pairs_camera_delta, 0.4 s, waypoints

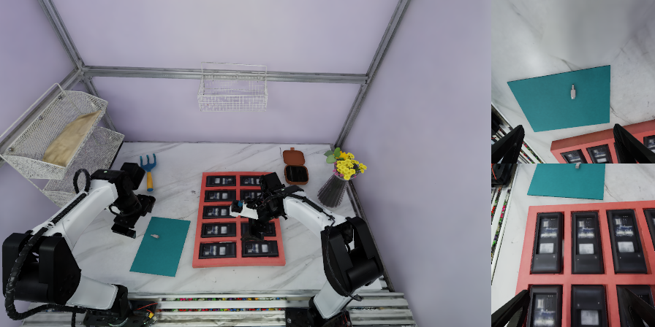R -7 218 812, -68 52 51, -4 -72 69, 94. L -360 203 788, -4 66 75, 26 -72 64, 94. Camera 862, 3 -65 -76

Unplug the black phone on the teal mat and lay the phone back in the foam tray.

R: position x=+6 y=-17 z=-20 rotation rx=+2.6 ry=-1.0 rz=+0.6 grip=+1 | L: rotation rx=+0.0 ry=+0.0 rz=-0.2 grip=+1
